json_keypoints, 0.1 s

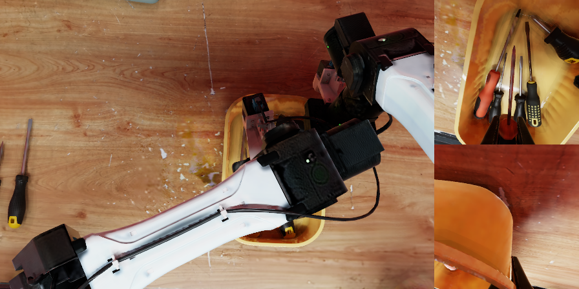R 291 -169 47, -28 19 -94, -1 -98 -20, 4. L 230 -77 101, 11 5 -99, 29 -96 -1, 18. Camera 157 0 763, 18 0 -98, 4 -100 1
{"right": {"points": [324.3, -192.5, 160.2, 291.0, -157.7, 49.7, 290.8, -181.2, 44.9]}, "left": {"points": [216.2, -82.6, 219.6, 235.5, -94.5, 100.3, 224.5, -58.7, 100.8]}}

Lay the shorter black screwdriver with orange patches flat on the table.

{"right": {"points": [324.4, -192.6, 160.3, 291.2, -160.0, 49.3, 291.0, -179.6, 45.4]}, "left": {"points": [216.5, -82.4, 217.7, 233.4, -86.5, 98.5, 227.5, -67.4, 98.7]}}
